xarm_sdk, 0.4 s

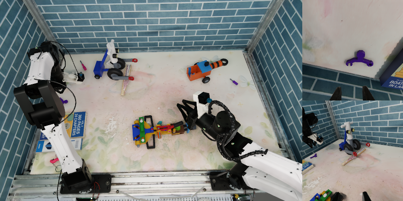R 257 -90 201, 74 66 -10, 64 -75 -18, 27. L 415 467 96, 0 22 -98, -96 -29 -6, 28. Camera -100 31 833, 51 0 -86, -2 -100 -1
right.set_servo_cartesian([257.0, -89.7, 200.5, -119.0, -78.3, -19.8])
right.set_gripper_position(252)
left.set_servo_cartesian([415.2, 466.9, 96.0, -176.2, 12.2, -72.4])
left.set_gripper_position(263)

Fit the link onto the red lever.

right.set_servo_cartesian([257.0, -89.7, 198.6, -121.0, -78.1, -18.0])
right.set_gripper_position(240)
left.set_servo_cartesian([403.9, 465.0, 70.3, -180.5, 10.3, -72.5])
left.set_gripper_position(269)
